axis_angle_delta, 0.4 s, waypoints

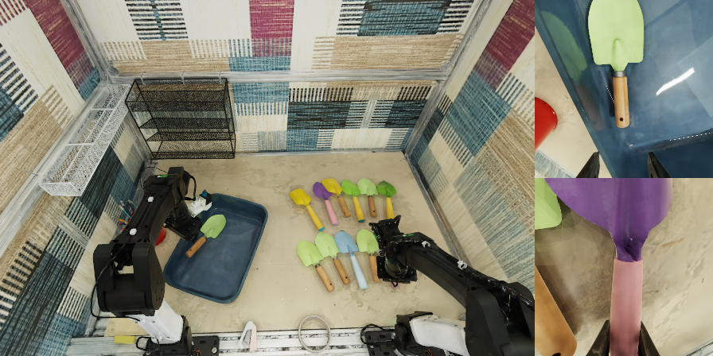R 177 -329 29, 4 -31 -95, -22 -93 29, 23. L 291 307 121, -2 0 -100, -58 -82 1, 43. Camera -116 64 876, 64 -1 -77, -3 -100 -1

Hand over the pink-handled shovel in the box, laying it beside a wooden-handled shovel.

right position: -0.2 -0.1 0.0; rotation: -0.34 0.94 0.04 0.5; gripper: 4.2
left position: 0.7 -0.7 -0.9; rotation: 0.73 -0.50 0.46 3.4; gripper: 3.5
